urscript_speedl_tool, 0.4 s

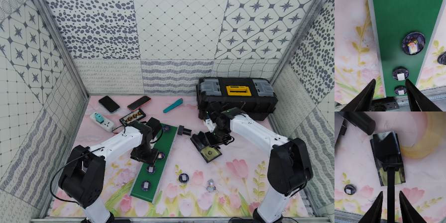R 219 782 446, -4 99 12, 94 0 33, 31. L -94 802 367, 0 100 -1, 94 0 -34, 59. Camera 887, 0 77 64, 100 0 0

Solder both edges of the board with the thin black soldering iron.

speedl(in_tool([0.000, 0.002, 0.002, 0.00, 0.00, 0.00]), a=5) # right
rq_move(164) # right
speedl(in_tool([0.000, 0.000, 0.000, 0.00, 0.00, 0.00]), a=5) # left
rq_move(87) # left
